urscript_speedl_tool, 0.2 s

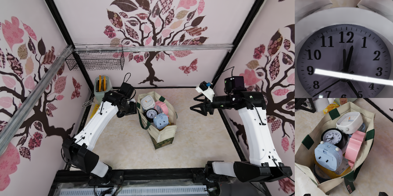R 239 512 388, -73 57 36, 49 7 87, 70. L -116 640 422, 8 94 34, 99 -12 10, 64. Camera 891, 0 77 64, 100 1 0

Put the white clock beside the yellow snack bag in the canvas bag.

speedl(in_tool([0.000, 0.000, 0.000, 0.00, 0.00, 0.00]), a=5) # right
rq_move(59) # right
speedl(in_tool([0.003, 0.096, -0.028, 0.04, 0.11, -0.19]), a=5) # left
rq_move(142) # left
